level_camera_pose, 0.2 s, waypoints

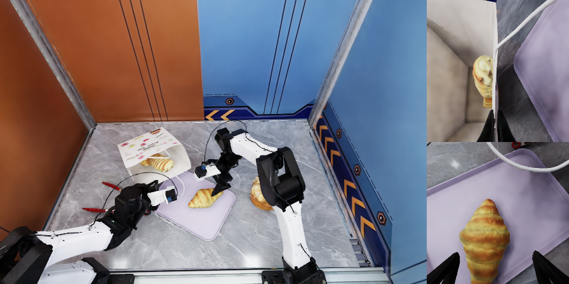R -32 785 469, -56 77 -29, -52 -6 85, 86. L -225 745 450, 23 36 91, 22 89 -40, 2. Camera 863, -1 75 66, 100 1 0
R492696367444577471448494585086 L444686362523536591522589460002

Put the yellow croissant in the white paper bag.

R492695363444575464447501585086 L444686363523536591522589460000
